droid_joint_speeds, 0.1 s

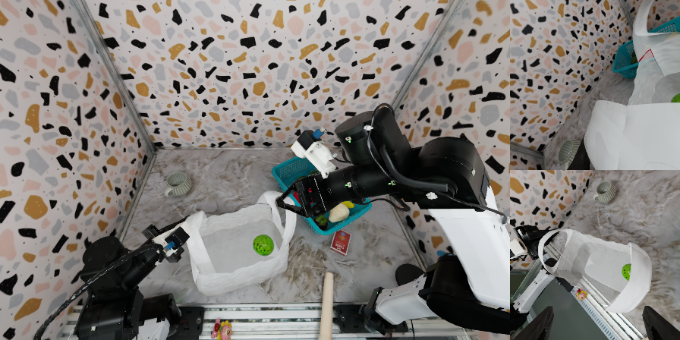R joints 49 90 130 -88 -14 24, 184 -31 422, 25 65 -72, 57 -70 -43, 84. L joints 10 18 37 -33 43 46, 188 223 302, 82 -54 -17, -53 -62 -58, 7. Camera -54 60 794, 64 -2 -77, -1 -100 1

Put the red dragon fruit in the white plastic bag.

[-0.48, -0.07, -0.20, -0.08, -0.16, 0.31, 0.19, 0.00, 0.00, 0.00, 0.00, 0.00, 0.00, 1.00]
